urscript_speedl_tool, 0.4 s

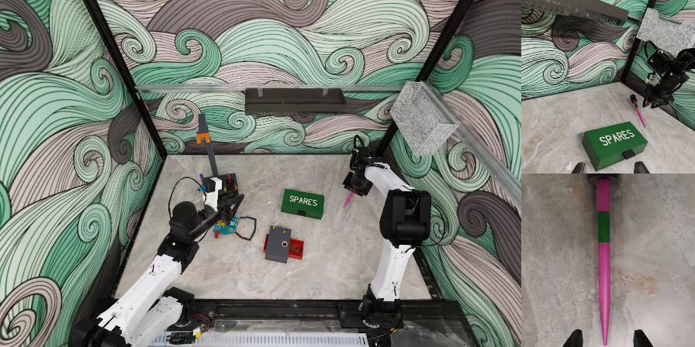R 401 802 574, 19 95 25, 80 0 -61, 35. L -78 600 413, 71 3 71, 69 -27 -68, 33. Camera 879, 0 77 64, 100 0 0

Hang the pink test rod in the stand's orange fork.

speedl(in_tool([0.000, 0.000, 0.000, 0.00, 0.00, 0.00]), a=5) # right
rq_move(160) # right
speedl(in_tool([-0.002, -0.003, 0.000, 0.01, -0.01, 0.00]), a=5) # left
rq_move(162) # left
